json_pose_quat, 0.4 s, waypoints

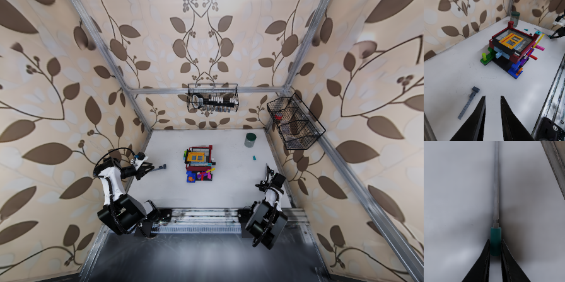R 181 -412 14, 46 -14 -88, -31 -95 -1, 15. L 223 315 225, 56 -61 -56, -74 -67 0, 23. Camera -140 -64 896, 64 2 -77, 1 -100 -2
{"right": {"position": [0.181, -0.412, 0.014], "rotation": [0.035, 0.956, -0.155, 0.247], "gripper": 0.015}, "left": {"position": [0.223, 0.315, 0.225], "rotation": [0.188, 0.809, -0.357, 0.428], "gripper": 0.023}}

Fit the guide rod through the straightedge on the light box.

{"right": {"position": [0.157, -0.351, 0.132], "rotation": [0.016, 0.959, -0.145, 0.244], "gripper": 0.000}, "left": {"position": [0.295, 0.360, 0.104], "rotation": [0.165, 0.793, -0.522, 0.267], "gripper": 0.034}}
